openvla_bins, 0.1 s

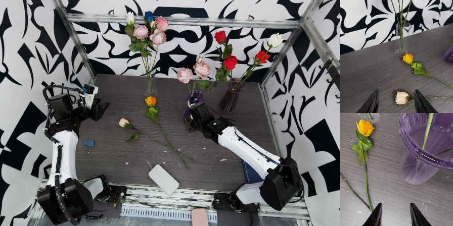R 99 38 869, -23 -9 97, 96 -19 21, 36. L -302 -47 817, 44 -44 78, 87 41 -26, 46. Camera 928, 1 -54 -84

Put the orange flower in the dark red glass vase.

121 129 131 123 128 126 98 128 128 128 128 128 128 129
